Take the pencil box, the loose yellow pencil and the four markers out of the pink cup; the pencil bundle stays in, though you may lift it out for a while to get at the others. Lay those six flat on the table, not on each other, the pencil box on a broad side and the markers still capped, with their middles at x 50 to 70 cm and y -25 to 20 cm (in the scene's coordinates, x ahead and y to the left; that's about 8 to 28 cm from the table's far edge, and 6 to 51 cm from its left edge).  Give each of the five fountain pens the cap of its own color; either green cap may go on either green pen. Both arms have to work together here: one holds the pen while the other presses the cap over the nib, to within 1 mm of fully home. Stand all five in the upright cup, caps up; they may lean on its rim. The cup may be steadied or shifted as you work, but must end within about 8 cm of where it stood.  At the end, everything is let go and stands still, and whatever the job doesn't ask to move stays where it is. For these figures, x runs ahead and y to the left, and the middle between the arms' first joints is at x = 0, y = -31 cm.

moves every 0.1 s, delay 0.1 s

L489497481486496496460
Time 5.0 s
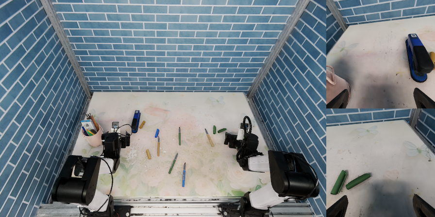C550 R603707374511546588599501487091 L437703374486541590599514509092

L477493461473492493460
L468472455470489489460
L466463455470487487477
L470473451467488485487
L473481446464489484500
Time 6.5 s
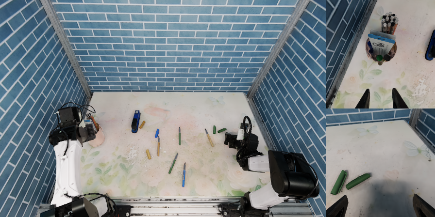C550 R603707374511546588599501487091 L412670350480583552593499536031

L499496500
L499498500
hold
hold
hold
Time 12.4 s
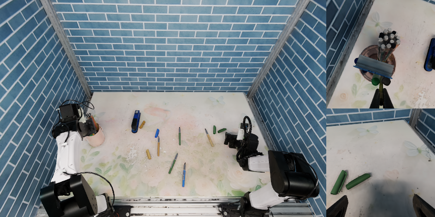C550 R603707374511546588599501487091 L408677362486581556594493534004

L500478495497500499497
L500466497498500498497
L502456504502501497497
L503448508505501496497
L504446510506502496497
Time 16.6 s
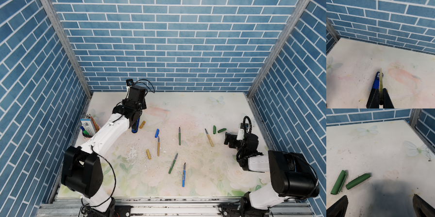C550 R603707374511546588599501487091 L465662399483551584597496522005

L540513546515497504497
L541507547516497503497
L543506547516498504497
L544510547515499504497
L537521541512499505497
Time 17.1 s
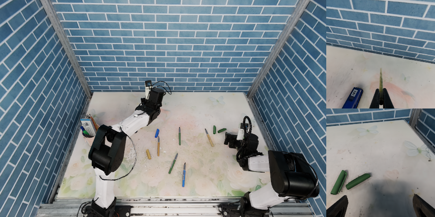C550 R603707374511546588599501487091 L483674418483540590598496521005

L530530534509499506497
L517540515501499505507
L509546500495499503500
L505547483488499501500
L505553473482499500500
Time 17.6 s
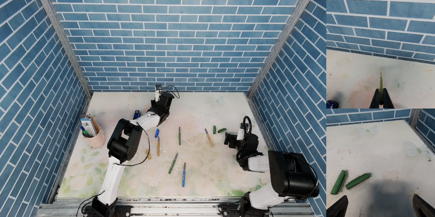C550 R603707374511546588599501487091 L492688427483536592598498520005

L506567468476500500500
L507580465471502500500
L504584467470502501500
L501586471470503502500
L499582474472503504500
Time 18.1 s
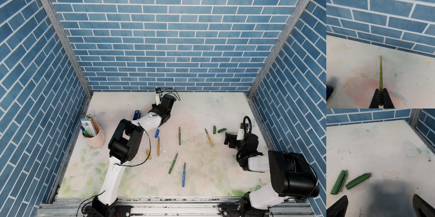C550 R603707374511546588599501487091 L495696423484547587597491522006

L498573475475502504500
L497559477479502505500
L497547479483501504500
L496539482486501505500
L496532484488501505500
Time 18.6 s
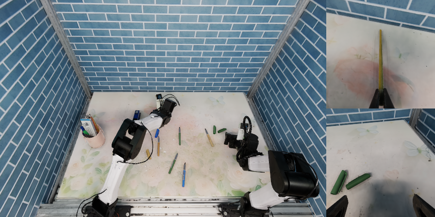C550 R603707374511546588599501487091 L496710420487560579597493521005

L496528486490501505500
L496525487491501505500
L496525487491501505500
L496523488492500505500
L496519490493500504500
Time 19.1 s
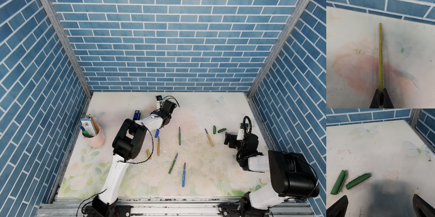C550 R603707374511546588599501487091 L496714419487564576598495521005

L496512493495500503500
L497504496
hold
L500498500
L500497502
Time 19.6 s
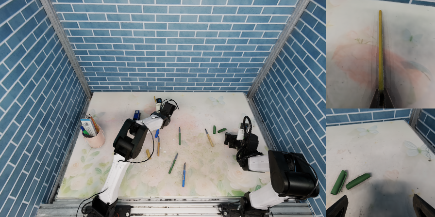C550 R603707374511546588599501487091 L494718416484568572598500521005

L500496502
L501496502
L501497502
L501497502
L500497502
L501497502
L501497502
L501497501
L501497502
L501497502
L500497502
L501497502
L501497501
L501497501502500499514
L500497502502500499509
L500497501
L501496501
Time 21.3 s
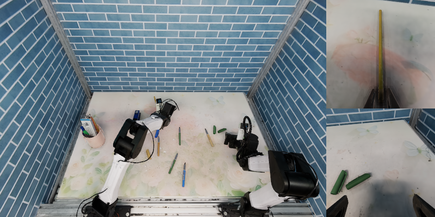C550 R603707374511546588599501487091 L494719416485568572598500521015

L501497501
L500497501
L499497500
L500480495499500501500
L502462490
L494449486498499500520
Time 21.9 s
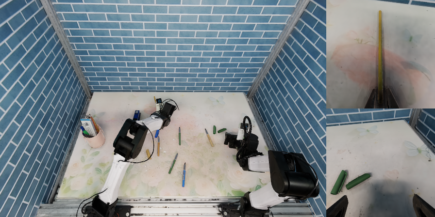C550 R603707374511546588599501487091 L494719416484568572598500521014

L488436485500499497520
L473442477500498495511
L460459468496497494500
L448477461492496494500
L444485462491495494500
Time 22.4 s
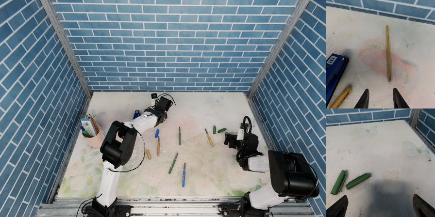C550 R603707374511546588599501487091 L487700407486569571597496523034

L446485461491495494500
L451481461492496493500
L453479460493497492500
L452480459493497492500
L452482458492497493500
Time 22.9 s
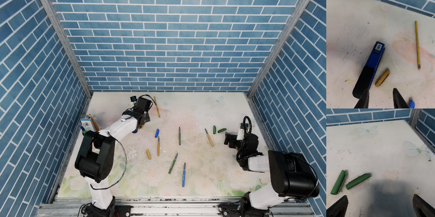C550 R603707374511546588599501487091 L464693393486576564594491532034

L453484458491498493500
L454485457490499494500
L454486455490500494500
L455487455489500494500
L456487454489500493500
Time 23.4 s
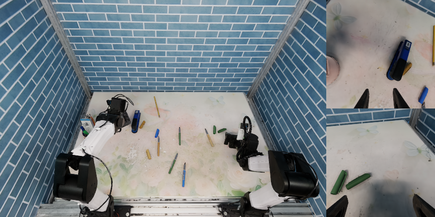C550 R603707374511546588599501487091 L442685379488581558590484541034

L458487454489501493500
L459487453489501492500
L456486455490501491500
L453483458490500491500
L457486470491499490500
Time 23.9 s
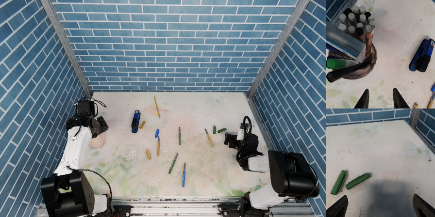C550 R603707374511546588599501487091 L419680363490587548583481552034

L464493480491500489500
L477504490491501489500
L486510494491501490500
L496506496494503493500
L502499498497503495500
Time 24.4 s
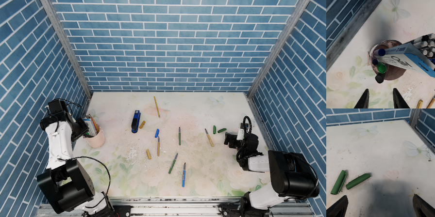C550 R603707374511546588599501487091 L402679357495592540577478560034

L504496498499503497500
L504496498499503497500
L503497499499502498500
L503497499499502498500
L502498499
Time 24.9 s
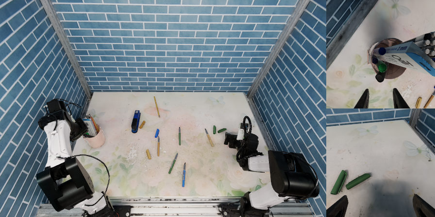C550 R603707374511546588599501487091 L403679357498592539578477559034

hold
hold
hold
hold
hold
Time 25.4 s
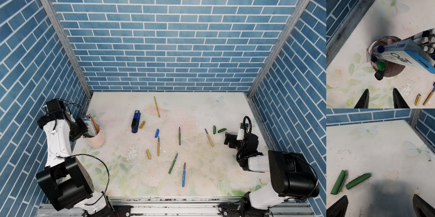C550 R603707374511546588599501487091 L403679356499593538578477558034

hold
L498506501505499496500
L497512502510499492500
L499519503511499492500
L502518505511500493500
L504508510511502497500
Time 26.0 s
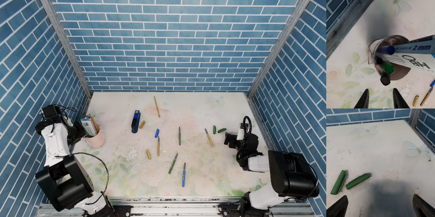C550 R603707374511546588599501487091 L402684355506591541574469560034

L504501512510502500500
L503500510508501501500
L504502508506501501500
L505504506504501501500
L505504506504500501500
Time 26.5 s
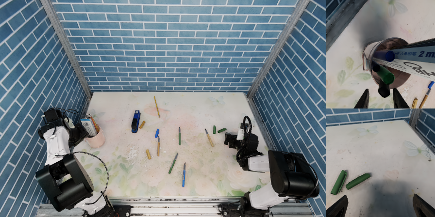C550 R603707374511546588599501487091 L402688358508588546574463557034

L505505506503500501500
L505504504
L505502503
L504502502
L504502501
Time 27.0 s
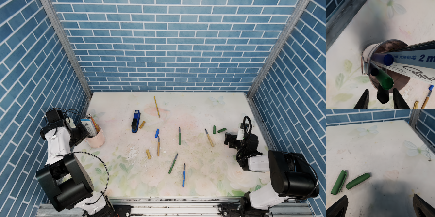C550 R603707374511546588599501487091 L403689359508587548575463555034

L504502501
L504502501
L504500500
L502498501
L500496501
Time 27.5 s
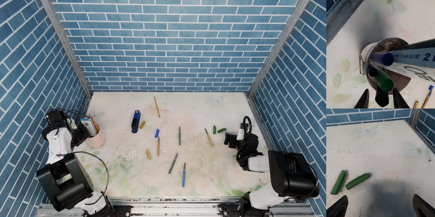C550 R603707374511546588599501487091 L404690359508587548574462556034

L499497500
hold
hold
hold
hold
L500501499500500500476
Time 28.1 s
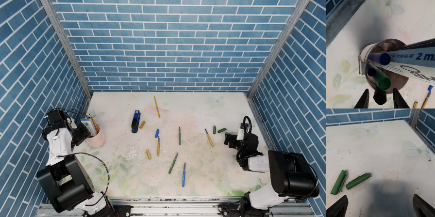C550 R603707374511546588599501487091 L404689360508587549574462555034

L500501499500500500476
L500500499500500500488
L500500500500500500494
L500500500500500500494
L500500500500500500494
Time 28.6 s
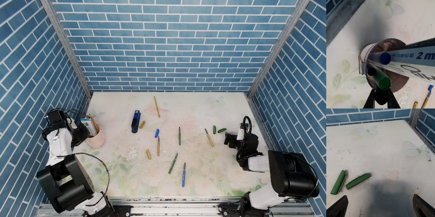C550 R603707374511546588599501487091 L404689359508587549574462555016

L500500500500500500504
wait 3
L499489495498500499500
L499477491497499498500
L498464490497500498500
L497457491
L497455490
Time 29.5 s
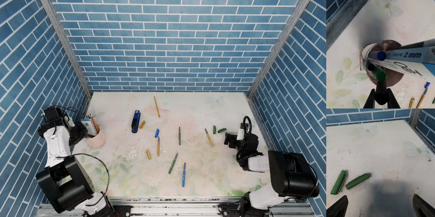C550 R603707374511546588599501487091 L403683359508587548573462556016

L499456488498501498500
L500453488497502497500
L501453488496502496500
L501455492497502497500
L502461495496502496500
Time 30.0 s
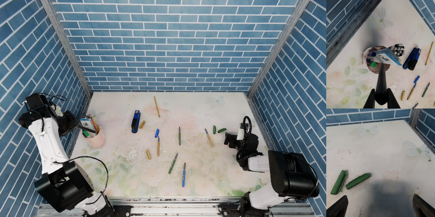C550 R603707374511546588599501487091 L400660357505586551574463556016

L503473496496502496500
L502481498497502496500
L503495496496502496500
L502502497496502496500
L501505498496501497500
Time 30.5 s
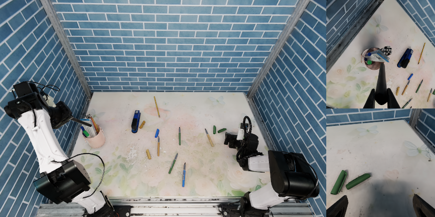C550 R603707374511546588599501487091 L400648357505586552575463555016

L500504500497501497500
L499503502
L498502502
L499503502
hold
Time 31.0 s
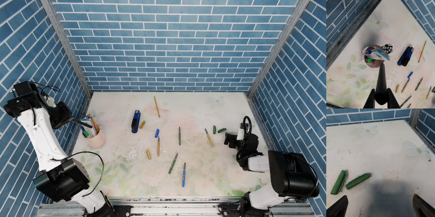C550 R603707374511546588599501487091 L400649356507587549574463556016

hold
hold
hold
hold
hold
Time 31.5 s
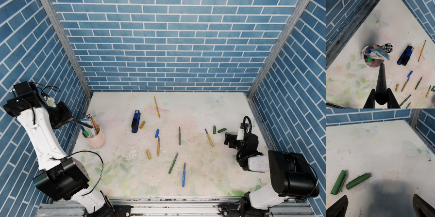C550 R603707374511546588599501487091 L400649356508587549574462556016

hold
L514498516506500509500
L530495531511500517500
L542495542514500520500
L541488547518498521500
L520493554520494520500
L506503559519492518500
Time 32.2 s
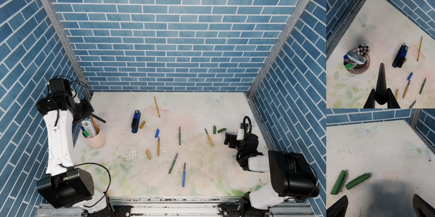C550 R603707374511546588599501487091 L418651368501583555584470544016

L493513565518492517500
L487517570518493516500
L485522573517494516500
L486522573517495516500
L488519572518496517500
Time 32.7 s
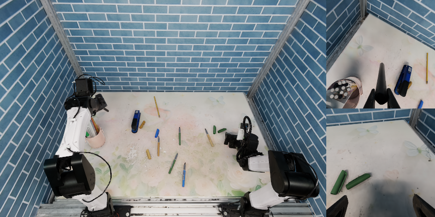C550 R603707374511546588599501487091 L419663390486574565588479543016

L489516570518498518500
L490516570518498518500
L491516569517498518500
L492517571517499518500
L493514573518500518500
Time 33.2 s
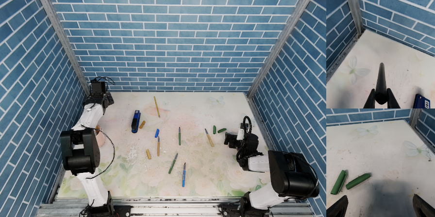C550 R603707374511546588599501487091 L416680415475564573591490540016

L493515562516500515500
L493519549514499512500
L498525523507498507507
L503530504503498503500
L508538490496498500500
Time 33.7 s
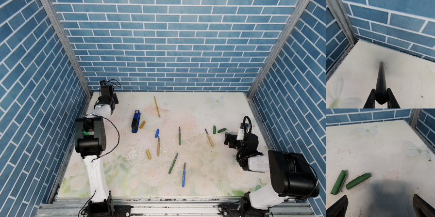C550 R603707374511546588599501487091 L414694432469554578593498538016

L510552482491499498500
L510559480487499497500
L508566480485498496500
L506566481484498495500
L506566480484498495500
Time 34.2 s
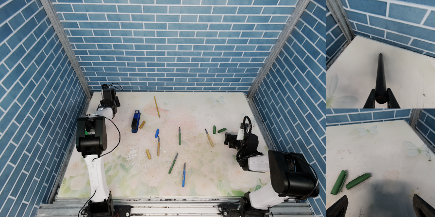C550 R603707374511546588599501487091 L416701431470555578593498538016

L506558480485498496500
L505550481486498497500
L505543481488499497500
L505537483489499498500
L504534484490499498500
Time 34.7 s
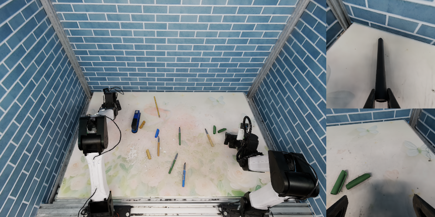C550 R603707374511546588599501487091 L416709430471560574592498538016

L504531485491498498500
L503529486492498499500
L503526487492499499500
L503520489494499499500
L502513492495499500500
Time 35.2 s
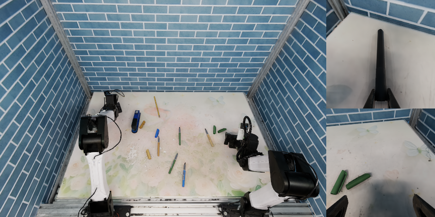C550 R603707374511546588599501487091 L417715428472564572592498538016

L501507495497499500500
L500502498
L499498500
L499495502
L499493504
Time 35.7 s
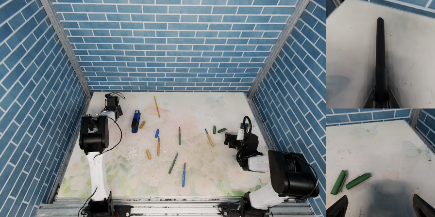C550 R603707374511546588599501487091 L418719425472568567592500539016

L499492505503500501500
L499492505503500501500
L499492505
L499492505
L499492505
L499492505
L499492505
L499493505
L499493505
L500493504
L500493505
L499493504
L500494504
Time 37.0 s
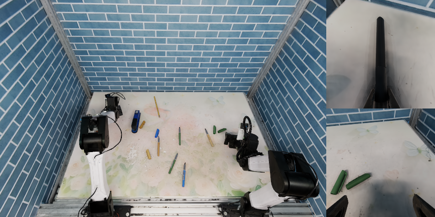C550 R603707374511546588599501487091 L417719425471568567592500539016

L500495503
L500495503
L500497502
L500498501
hold
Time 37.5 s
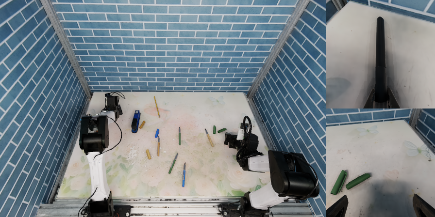C550 R603707374511546588599501487091 L417718426471567569592500539016

hold
hold
L500500499500500500514
L499500499500500500509
L501482494499500500500
L503464489497500499500
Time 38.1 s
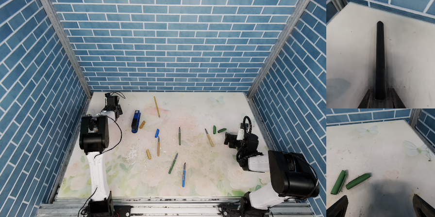C550 R603707374511546588599501487091 L417718426471567569592500539026

L505450477497499498510
L506437469499499498510
L508442454499497496505
L509461437495496494500
L509480426491495492500
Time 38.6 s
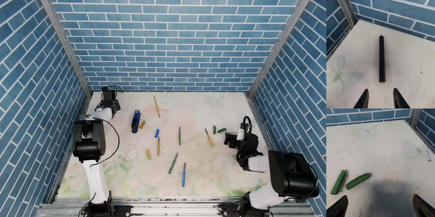C550 R603707374511546588599501487091 L419698418471565570592498540035

L509488422489494491500
L509486423489494490500
L510482424490494490500
L511481423491494490500
L512484421490494490500
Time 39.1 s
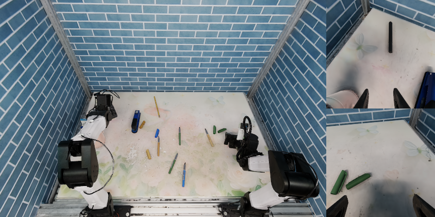C550 R603707374511546588599501487091 L421685392472571564589494546035

L512487421490494490500
L511488423489495490500
L504492432490495489500
L497496441491495489500
L482509457491495488500
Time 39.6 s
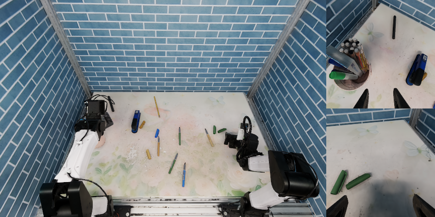C550 R603707374511546588599501487091 L424672368475574562586487550035

L469519469490495488500
L457528483489496490500
L453531494490499491500
L463527499492501493500
L475516503495503495500
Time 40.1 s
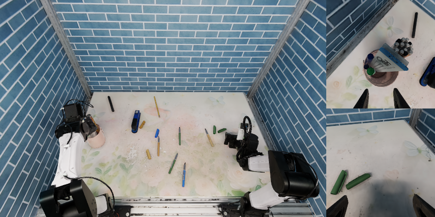C550 R603707374511546588599501487091 L405677360475582552577484562035

L492503504500504497500
L500498504501504498500
L503500501501503498500
L502501499
hold
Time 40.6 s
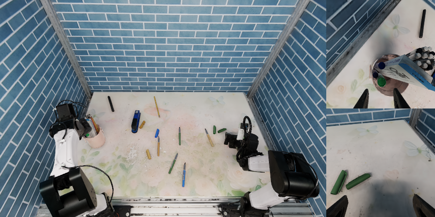C550 R603707374511546588599501487091 L401679361477583551578484560035

L501501499
L501501499
L501501499
L501501499
hold
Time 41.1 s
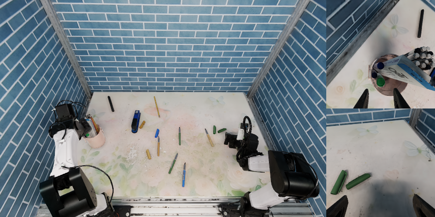C550 R603707374511546588599501487091 L401679361479583552578483560035

hold
L500501498
hold
hold
hold
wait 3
